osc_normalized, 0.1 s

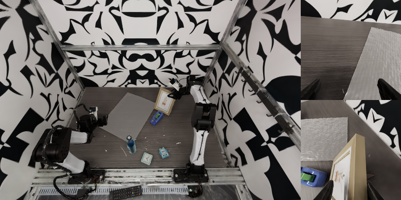R 527 -224 164, 34 71 -61, 88 -48 -6, 48. L 385 299 76, 90 -11 -43, -8 -99 9, 90. Camera -129 -56 887, 63 -2 -77, -1 -100 1

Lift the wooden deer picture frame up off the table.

[-0.022, 0.003, 0.004, -0.013, 0.003, 0.007, -0.06, 0.000, 0.000, 0.000, 0.000, 0.000, 0.000, -1.00]
